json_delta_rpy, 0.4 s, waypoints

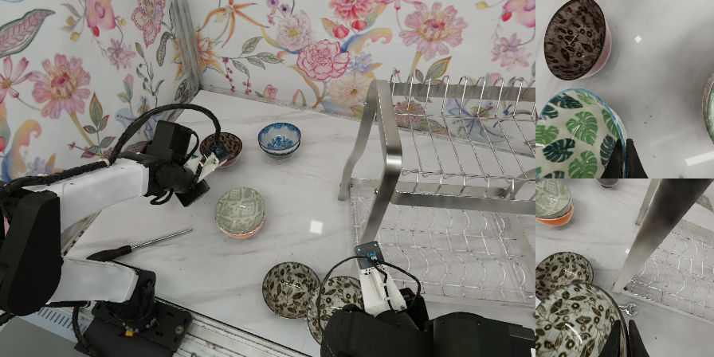R 114 -97 193, 71 26 -66, 50 -84 20, 8. L 299 322 87, 58 6 -82, -48 -79 -39, 5. Camera -130 -29 717, 60 24 -76, 34 -94 -2

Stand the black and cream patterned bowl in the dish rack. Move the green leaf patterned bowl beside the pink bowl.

{"right": {"position": {"x": 20.9, "y": -61.3, "z": -5.6}, "rotation": {"roll": -17.0, "pitch": -0.8, "yaw": 8.1}, "grip": 0.00}, "left": {"position": {"x": -0.4, "y": 1.0, "z": -32.0}, "rotation": {"roll": -0.6, "pitch": -1.9, "yaw": -1.1}, "grip": 0.00}}
